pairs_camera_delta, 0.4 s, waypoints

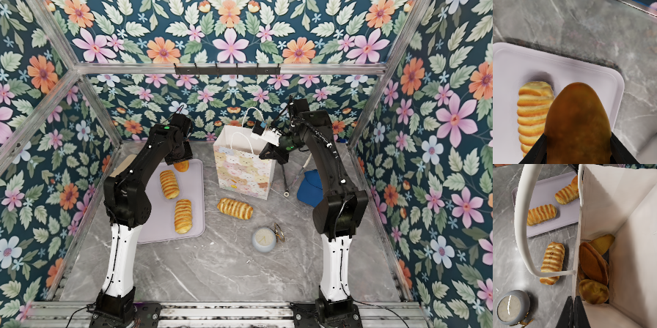R 56 -27 826, -68 36 64, 20 -75 63, 2. L -272 -21 1001, -15 29 95, 93 -28 23, 51. Camera 893, 0 -63 -78

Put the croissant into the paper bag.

R: position x=+0 y=+0 z=+0 rotation rx=+0.0 ry=-0.6 rz=-0.1 grip=-2 | L: position x=+43 y=-57 z=-50 rotation rx=+10.5 ry=+30.7 rz=+8.2 grip=-42
